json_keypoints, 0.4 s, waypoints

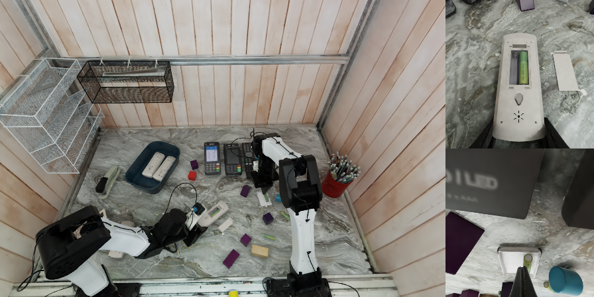R 352 -236 29, -25 -3 -97, 19 -98 -2, 0. L 227 17 13, 50 -60 -63, -77 -64 0, 48. Camera -138 -68 891, 64 -1 -77, -2 -100 -1
{"right": {"points": [382.2, -232.9, 145.0, 350.3, -226.3, 29.0, 354.1, -245.9, 28.6]}, "left": {"points": [167.8, 88.7, 88.7, 200.9, -5.2, 13.5, 253.5, 38.6, 13.2]}}

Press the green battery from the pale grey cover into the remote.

{"right": {"points": [380.0, -237.5, 154.3, 348.7, -232.7, 38.1, 352.3, -252.4, 38.0]}, "left": {"points": [167.7, 88.7, 88.7, 203.6, -3.0, 13.5, 250.9, 36.3, 13.3]}}
